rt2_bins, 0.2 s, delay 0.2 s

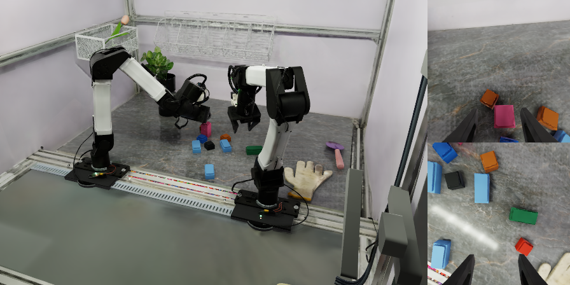R 225 -155 134, 29 15 -95, 56 -83 4, 53. L 352 45 103, 85 -12 -51, -15 -99 -1, 53. Camera -901 -447 735, 82 29 -49, 33 -94 0

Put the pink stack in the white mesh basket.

0 128 128 128 128 129 128 112 129 127 123 127 128 128 113
